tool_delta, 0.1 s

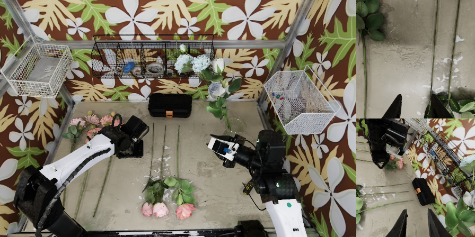R 112 556 345, -73 27 63, 39 -59 71, 30. L -185 757 414, 1 94 33, 100 -2 4, 39. Camera 899, 0 78 62, 100 0 0

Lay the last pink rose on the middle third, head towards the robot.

R500500500500500500501 L485456465500497503501
